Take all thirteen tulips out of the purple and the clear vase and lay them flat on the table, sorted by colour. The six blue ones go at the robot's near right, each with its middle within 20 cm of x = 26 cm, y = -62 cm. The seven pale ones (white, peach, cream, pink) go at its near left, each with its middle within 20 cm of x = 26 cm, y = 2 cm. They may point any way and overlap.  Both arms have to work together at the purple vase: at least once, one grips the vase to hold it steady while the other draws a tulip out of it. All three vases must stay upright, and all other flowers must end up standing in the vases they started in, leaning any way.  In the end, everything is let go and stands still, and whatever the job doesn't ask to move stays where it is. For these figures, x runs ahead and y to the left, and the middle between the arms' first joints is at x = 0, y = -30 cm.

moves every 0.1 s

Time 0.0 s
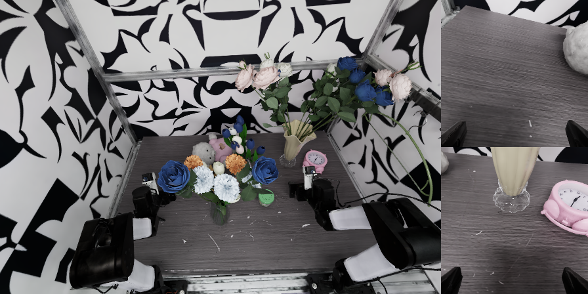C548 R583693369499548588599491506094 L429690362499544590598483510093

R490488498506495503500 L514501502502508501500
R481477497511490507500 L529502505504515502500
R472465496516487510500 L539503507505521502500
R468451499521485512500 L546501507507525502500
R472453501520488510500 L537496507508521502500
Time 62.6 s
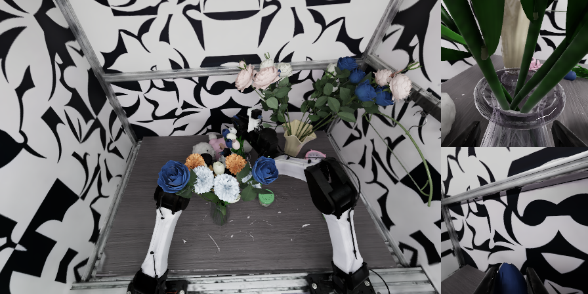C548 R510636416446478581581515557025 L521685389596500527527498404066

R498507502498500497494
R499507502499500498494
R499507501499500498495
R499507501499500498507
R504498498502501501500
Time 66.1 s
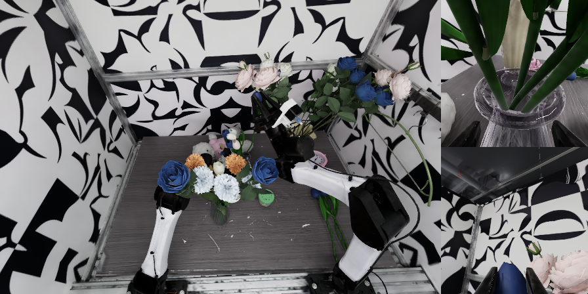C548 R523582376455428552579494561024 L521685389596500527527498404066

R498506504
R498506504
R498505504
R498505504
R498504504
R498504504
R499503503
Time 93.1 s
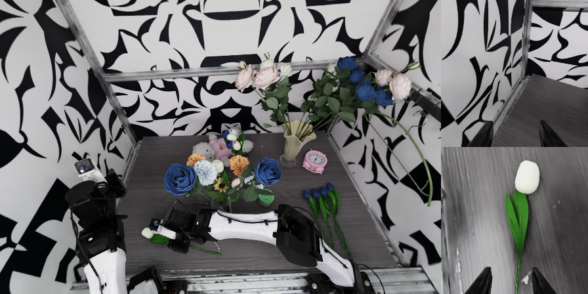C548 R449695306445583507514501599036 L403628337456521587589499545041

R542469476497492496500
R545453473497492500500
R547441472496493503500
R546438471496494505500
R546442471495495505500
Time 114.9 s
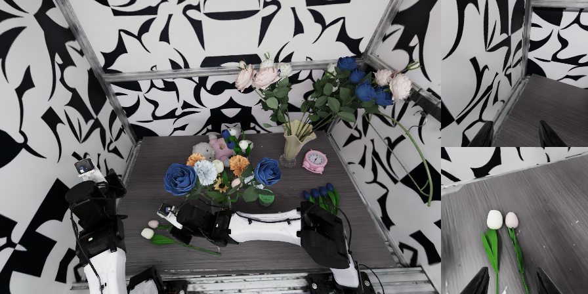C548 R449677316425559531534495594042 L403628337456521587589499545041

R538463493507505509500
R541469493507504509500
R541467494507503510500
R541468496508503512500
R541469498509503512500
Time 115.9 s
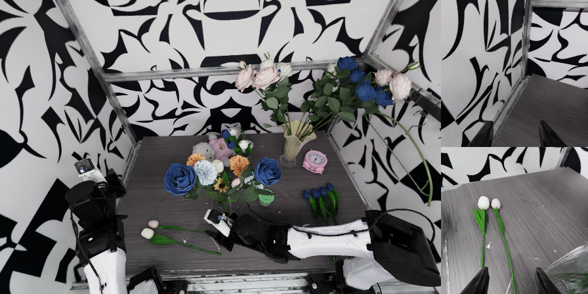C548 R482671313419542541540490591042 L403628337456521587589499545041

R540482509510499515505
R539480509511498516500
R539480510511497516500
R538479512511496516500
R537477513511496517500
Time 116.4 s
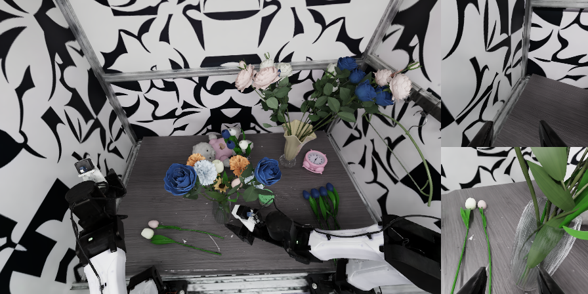C548 R501672320415527545544489589046 L403628337456521587589499545041

R535476514512494517500
R534475514512493518500
R531473515512492517500
R528474515512491516500
R524473516512491514500
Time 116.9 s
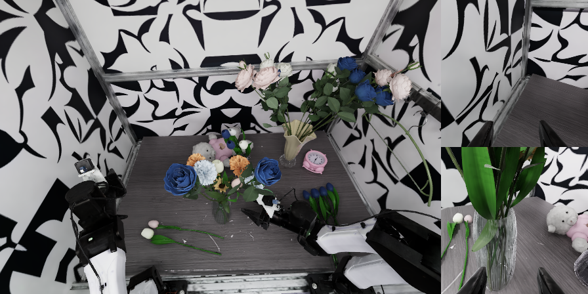C548 R516667332412508546546490588046 L403628337456521587589499545041

R521472516512492513500
R517468517511494510505
R514465520511495509505
R512456531513499507500
R513455541512502504500
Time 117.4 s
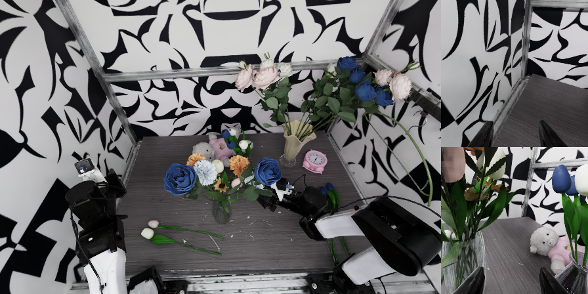C548 R523655345411491545546484588050 L403628337456521587589499545041

R511454547511505501500
R509457549509508498500
R506469542505508495500
R504479536502508494500
R504489528500508494500
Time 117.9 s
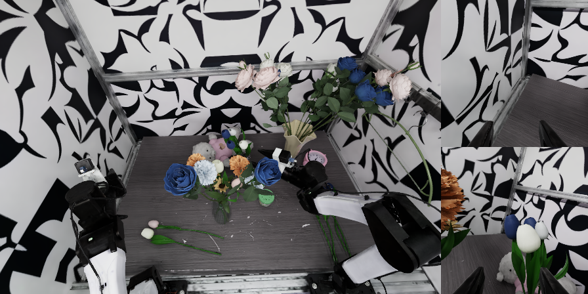C548 R524638362414483549552473581050 L403628337456521587589499545041

R504492524499508494500
R505499516498507495500
R506503511498505496500
R506504506498504497500
R505502505499504498500
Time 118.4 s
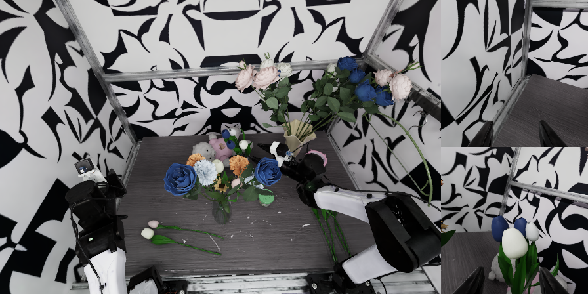C548 R524636367416486552554471579050 L403628337456521587589499545041

R504501504500503499500
R504499503500503499500
R504499503
R503499502
R502497500
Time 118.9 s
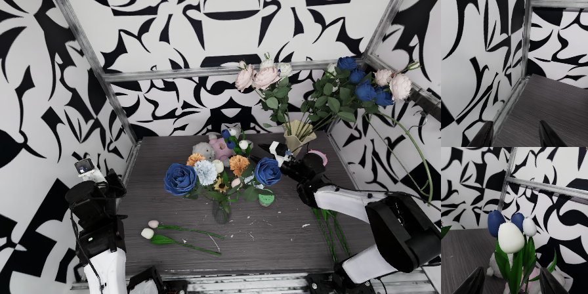C548 R525637368417488554555471578050 L403628337456521587589499545041

R501495499
R500495498
R500495498
R500495498
R500496499
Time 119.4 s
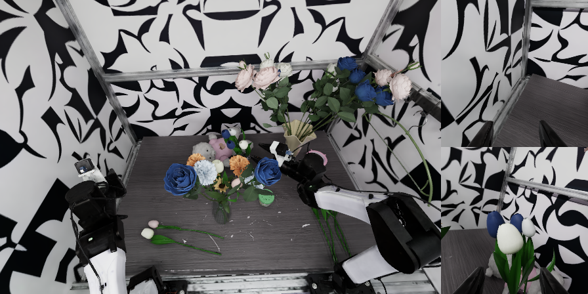C548 R525637368417488555556471578050 L403628337456521587589499545041

R500498499
hold
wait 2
R486499506502500499496
R473498513503500498500
R473500515
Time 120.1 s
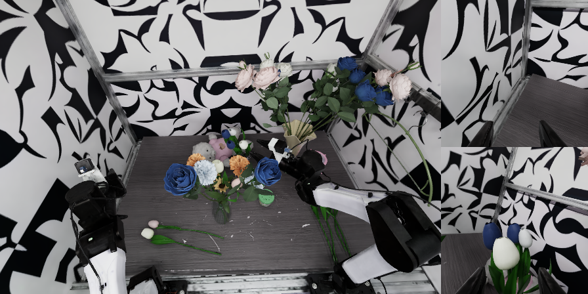C548 R522632370417484554556467576047 L403628337456521587589499545041

R471510518499501498495
R474517521496502497495
R477515520495502498495
R481514515495501498495
R488515509496501498495
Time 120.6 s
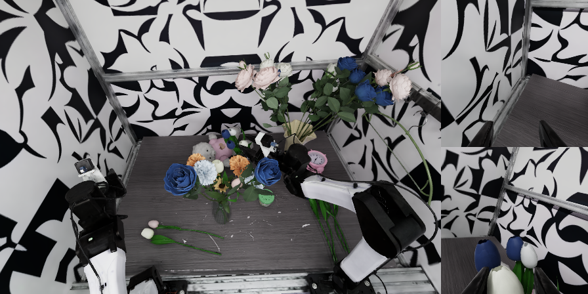C548 R514630375418484554556466575039 L403628337456521587589499545041

R491517507496501498495
R493518505496500498495
R493518504496500498495
R494516504496500498495
R494516504496500498495
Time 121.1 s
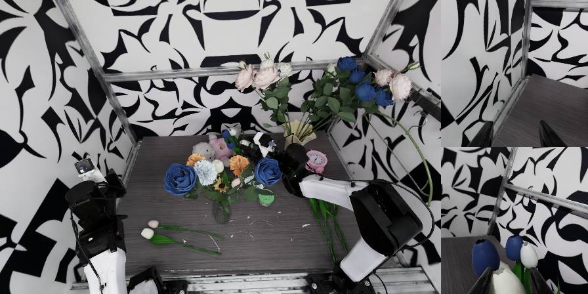C548 R513632376418485555557466575031 L403628337456521587589499545041

R495514503496500498495
R497509502498500498495
R499503500499500499495
R500500500500500500495
R500500500500500500495
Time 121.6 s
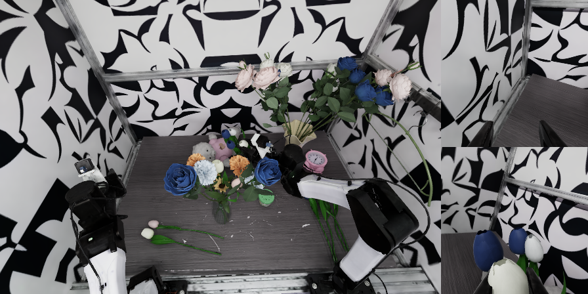C548 R512635377418488556556468576024 L403628337456521587589499545041

R500500500500500500495
R500500500500500500495
R499490497500500500508
R498481495
R500464491499499503500
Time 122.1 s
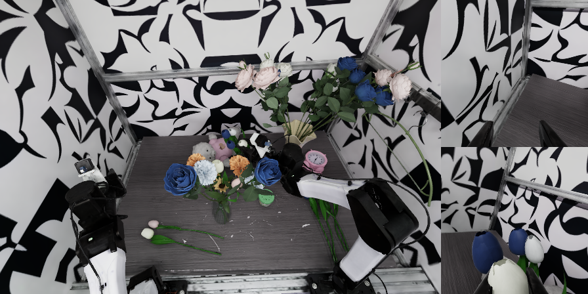C548 R511635377418489556556468576024 L403628337456521587589499545041

R504448487499498505500
R510430484499497509500
R515421483499496511500
R520421483498496511500
R523425484496495511500
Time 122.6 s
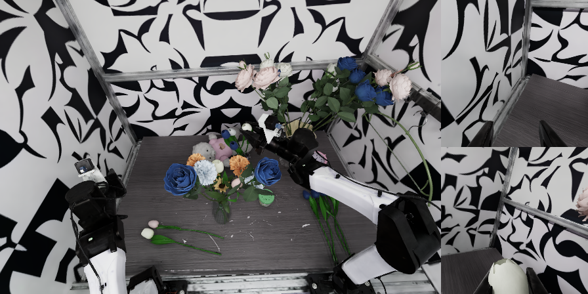C548 R513612374418482554557472577024 L403628337456521587589499545041

R525438487494496509500
R523449489493496508500
R518464490493496506500
R516473491494496504500
R511483491495496503500
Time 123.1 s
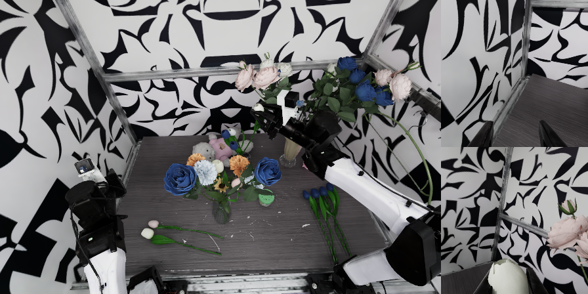C548 R521591373419476554558481579024 L403628337456521587589499545041

R508488491497497502500
R505491490499497502500
R505490490
R505489490
R506488491
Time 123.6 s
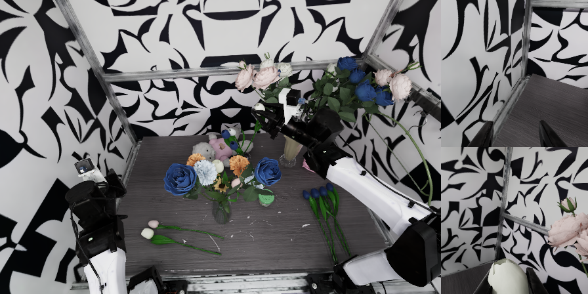C548 R521591372418477553557484581024 L403628337456521587589499545041

R505490492
R504493495
R501498498
hold
hold
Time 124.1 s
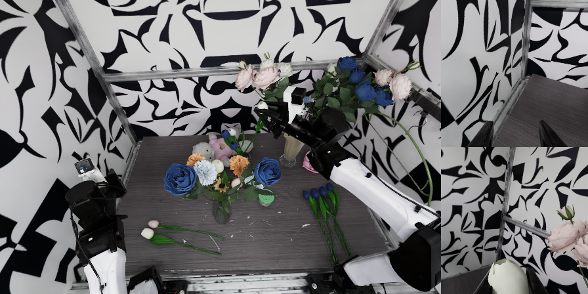C548 R523588370418475552556484581024 L403628337456521587589499545041

R500502501
R500502501
R500502501
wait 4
R500502501
R508512495495505497500
R515523488490510494500
R521530481486514493500
R523529477486516492500
R521532475486515493500
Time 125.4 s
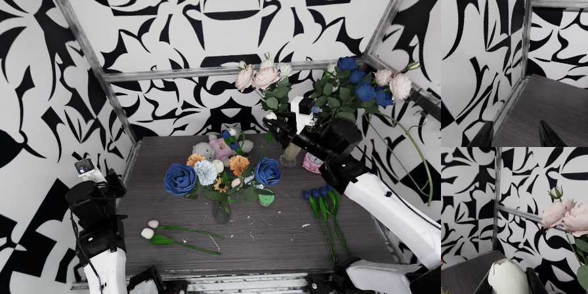C548 R529594364423484562564488576024 L403628337456521587589499545041

R518538475484514493500
R516542475484513493500
R514539472485511493500
R512535469487510494500
R511533467489508494500
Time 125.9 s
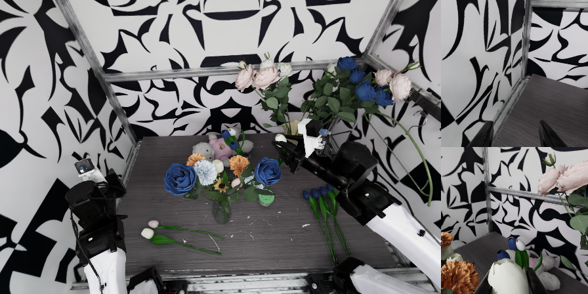C548 R536605349432498573573495568024 L403628337456521587589499545041

R509530465490506495500
R507528464492504495500
R505525464493503496500
R501525463493503495500
R499525464493503494500
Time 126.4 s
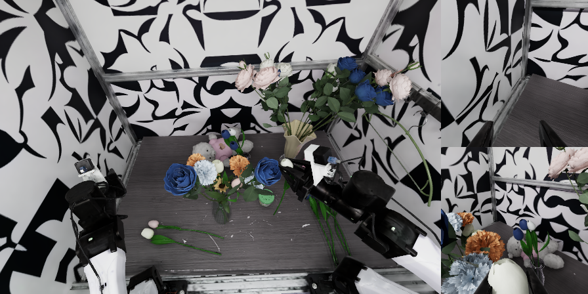C548 R537611332432504573573496569024 L403628337456521587589499545041

R498525465493503493500
R497527468492506491500
R495527469492507489500
R494526472492509488500
R493523477493512486500
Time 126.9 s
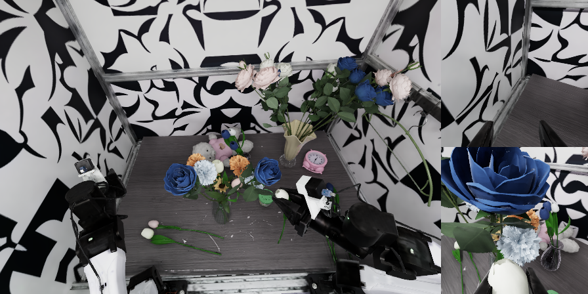C548 R531619313429516568568494573024 L403628337456521587589499545041

R491518480493513485500
R489515482494514484500
R487516484493513483500
R485517485493513483500
R481517487493511483500
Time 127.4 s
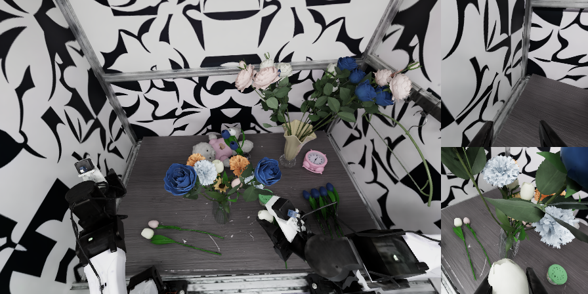C548 R520626302440537570571485569024 L403628337456521587589499545041

R477518488493509484500
R477518490493507484500
R475516493493504486500
R471517496493502487500
R469518496493500488500
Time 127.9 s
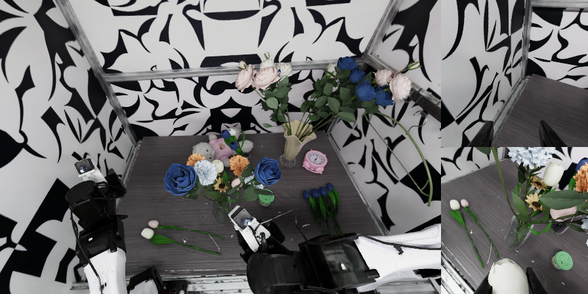C548 R506633298452553570572478566024 L403628337456521587589499545041

R465518500494498489500
R464519504495497489500
R464517506495496490500
R463516507496494491500
R461516508497493492500
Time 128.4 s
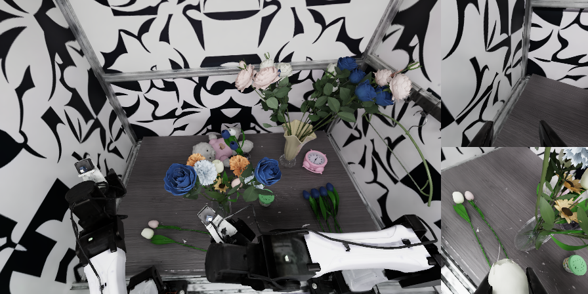C548 R491640301457562565568476569024 L403628337456521587589499545041

R461515509498493493500
R459515512499493494500
R458514513499493495500
R458514514499492495500
R458514515499492496500
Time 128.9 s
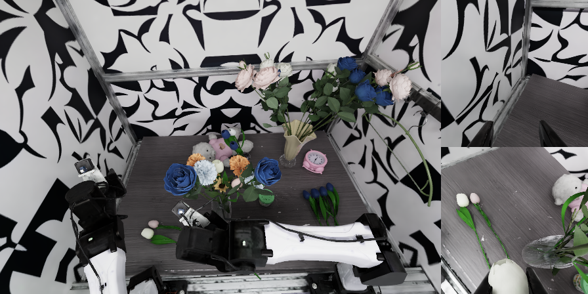C548 R477645306457566561564474573024 L403628337456521587589499545041

R458516515500492496500
R459516515500493496500
R459519515500493497500
R460520516499493497500
R461522516499493497500
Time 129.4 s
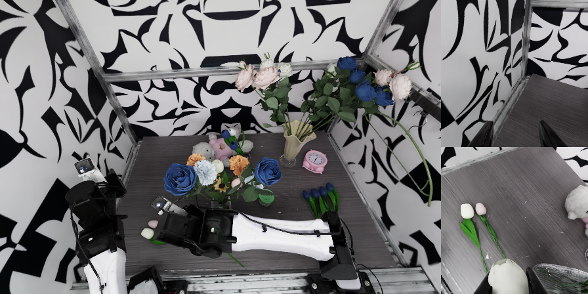C548 R460652314455568558558473577024 L403628337456521587589499545041

R461523516499494499500
R462527515499494499500
R464528514499495499500
R465530515498495501500
R467533515498496502500
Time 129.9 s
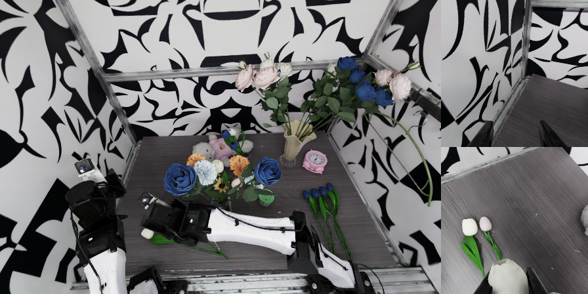C548 R447661321452568555556476579024 L403628337456521587589499545041

R469535515498497503500
R469537515497498506500
R470541514496499508500
R471542513496500510500
R473546512495501510500
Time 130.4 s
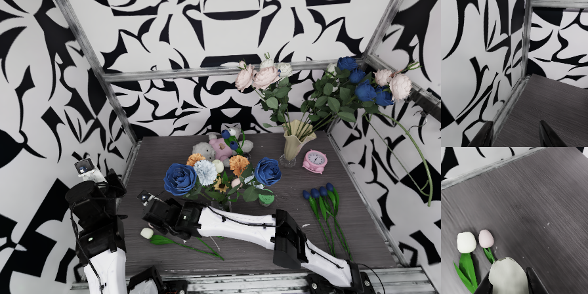C548 R439672327448567553557481580024 L403628337456521587589499545041

R474551511495501510500
R475552511495501510500
R476553511495501509500
R477550510495501508500
R480546509496501507500
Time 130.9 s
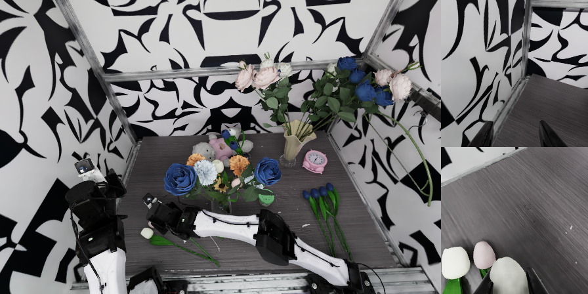C548 R432691332443565550560491580025 L403628337456521587589499545041

R482534506497501506500
R484524505498501506500
R484517505499500506500
R487515504499500505500
R490518504499500503500
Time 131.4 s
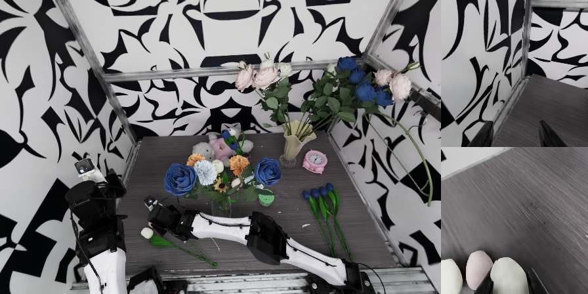C548 R428699334440563550561495579024 L403628337456521587589499545041

R492519503
R493517502
R494517502
R495517501
R495518502
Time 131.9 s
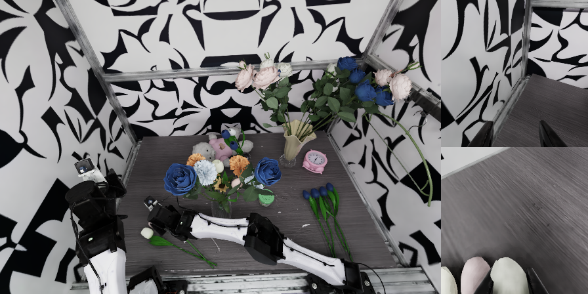C548 R426701335439562550561496579024 L403628337456521587589499545041

R496520502
R497518501499500500518
R498515500499500500518
R498512500499500500511
R498512500
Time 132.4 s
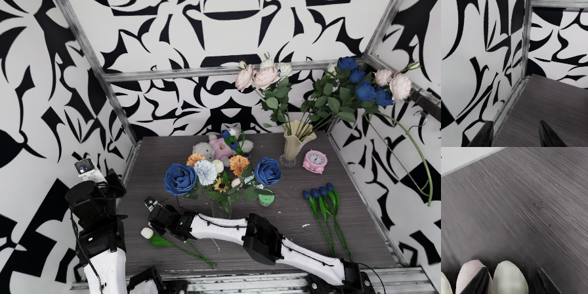C548 R425703336439562550561497579041 L403628337456521587589499545041

R498513499
R499513499
R500513499
R500509499
R500504499
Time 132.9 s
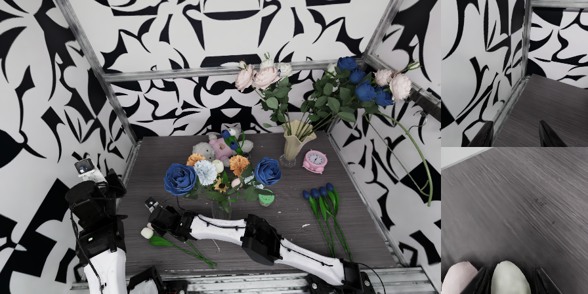C548 R425706336439562549561497579041 L403628337456521587589499545041

hold
R500502499
hold
hold
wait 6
R506486495
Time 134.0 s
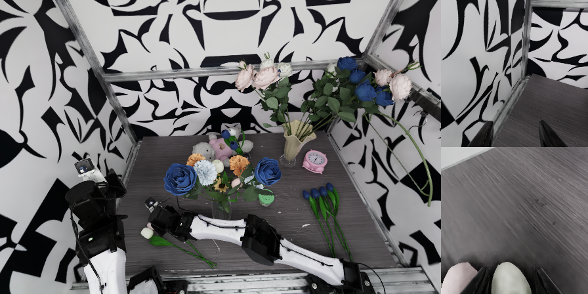C548 R425706336439562549561498579041 L403628337456521587589499545041

R511471491
R523452485501499499500
R531432481503499500500
R521431486504500504500
R520417484507500509500
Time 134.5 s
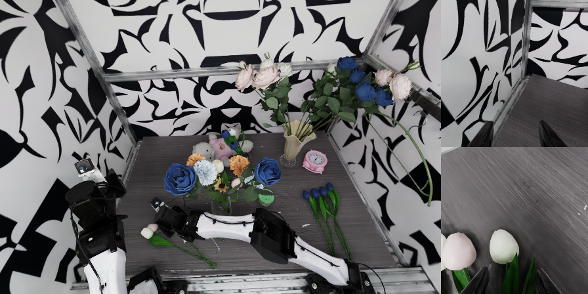C548 R435701332444568548561495579041 L403628337456521587589499545041

R526417480509500510500
R544425474510499507500
R528434483509499509500
R529432484511499511500
R529441488512497512500
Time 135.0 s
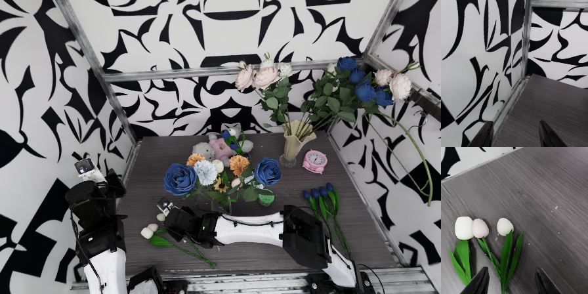C548 R449683324440562550559493580041 L403628337456521587589499545041

R539451485512496509500
R537450487513493512500
R534448488514492515500
R535452489515489516500
R534455490515487518500
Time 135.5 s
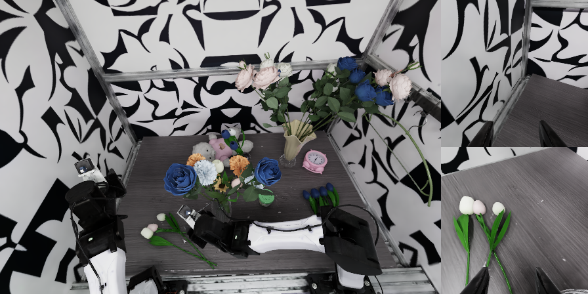C548 R465677318433555550553487584041 L403628337456521587589499545041

R534459490515484519500
R535462492515482521500
R535462495515482522500
R535462494515481523500
R534461494515481524500
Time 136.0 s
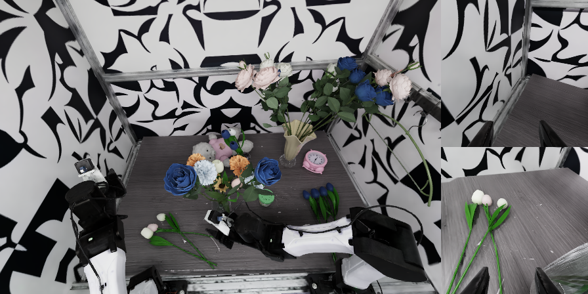C548 R484676316417539540537485592041 L403628337456521587589499545041

R535461494515482524500
R536462496514484523505
R536463497513485522505
R536464501512488520500
R537466503512490518500
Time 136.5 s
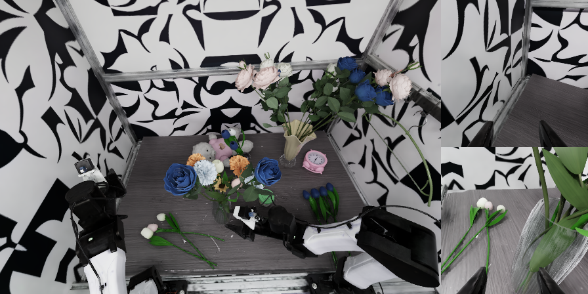C548 R500674320408522532530485594046 L403628337456521587589499545041

R536468506511491516500
R536469508511492515500
R534467511510492514500
R532467511510491512500
R528466512509489511500
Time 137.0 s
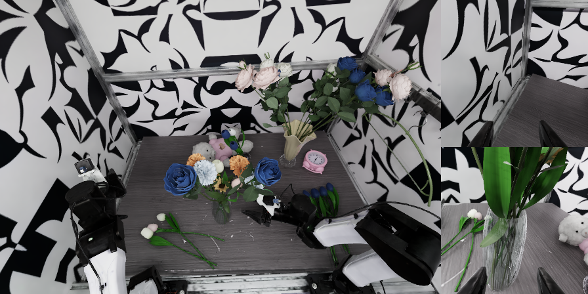C548 R515667331405508531530484594046 L403628337456521587589499545041

R525466511508488510500
R519457522509487508505
R516450531511488506505
R508447539512491502500
R503453541510494498500
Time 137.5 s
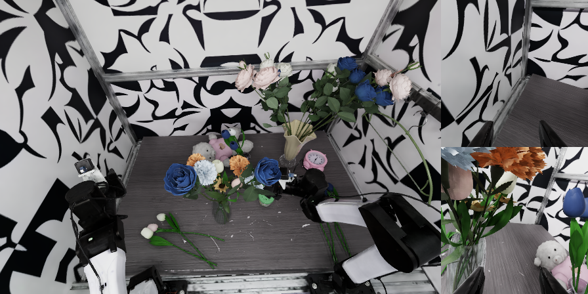C548 R522651346403495524525475594050 L403628337456521587589499545041

R496461543507497494500
R494465547507501491500
R494475541505503490500
R495483534503504490500
R498495524501504492500
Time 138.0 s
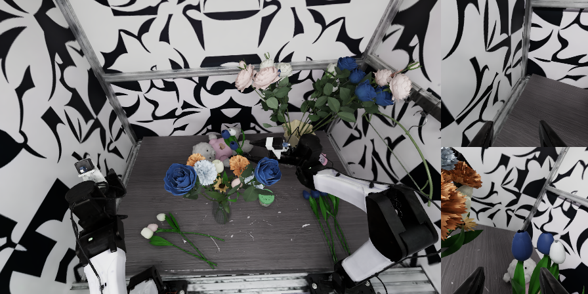C548 R518633366403498523521460589050 L403628337456521587589499545041

R499499519500504493500
R501501511500503495500
R503499505500503497500
R504498501501503498500
R504497500
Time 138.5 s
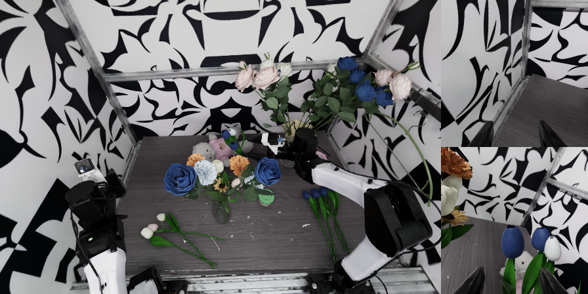C548 R517634369403503524521461590050 L403628337456521587589499545041

R504495500502502499500
R503494500
R503493499
R502492499
R502492498
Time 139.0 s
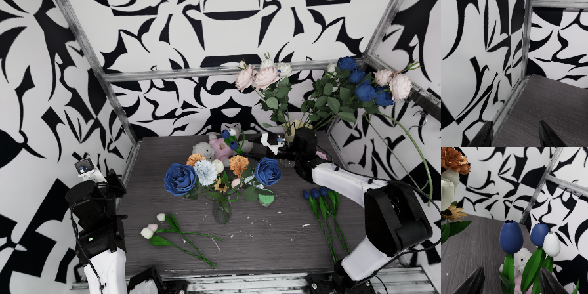C548 R518636370403505525521461589050 L403628337456521587589499545041

R501491497
R501492497
R500495498
hold
hold
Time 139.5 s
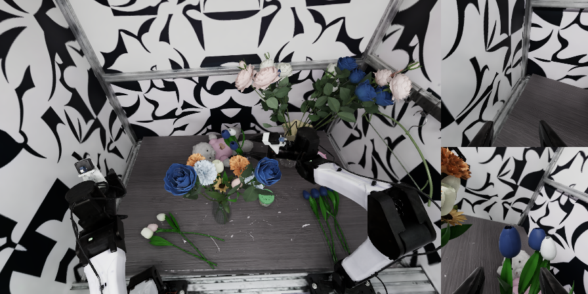C548 R518633369403503526522459588050 L403628337456521587589499545041

hold
R485503504
R471505508501500500500
R469507510
R464513511500500499495
R466515513499501499495
